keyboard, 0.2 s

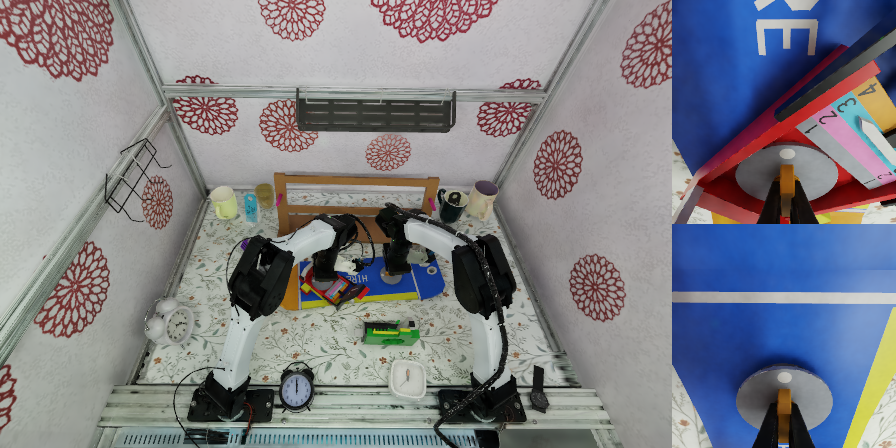R 187 836 506, 0 100 1, 9 1 -100, 8. L -36 837 483, -15 99 1, 9 3 -100, 8. Camera 876, 1 77 64, 100 -1 0

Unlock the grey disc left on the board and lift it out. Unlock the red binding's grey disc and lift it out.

R> a4 s10 q1 x8 L> a5 s15 q1 x8
